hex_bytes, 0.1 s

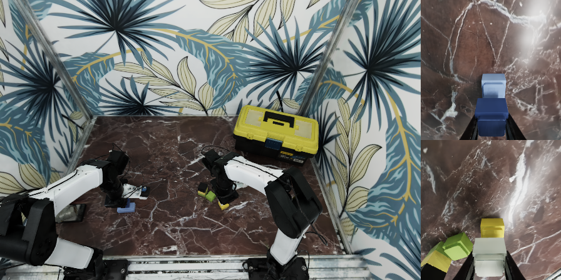R 57 822 362, 0 100 -2, 47 -2 -88, 30. L -328 821 347, -1 100 0, 9 0 -100, 31. Camera 881, 1 78 62, 100 -1 0

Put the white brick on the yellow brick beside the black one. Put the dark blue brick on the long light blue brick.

80F80B8248068007E7FFF7E58138277F67FD803FFF
